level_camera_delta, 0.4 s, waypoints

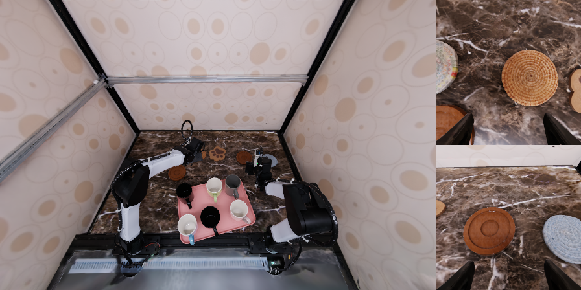R 224 721 461, 1 53 85, 100 0 -1, 82. L -159 724 506, -12 81 57, 97 -4 25, 78. Camera 798, 0 77 64, 100 0 0

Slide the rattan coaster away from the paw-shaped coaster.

R443512516469481497499 L547522503464490494499
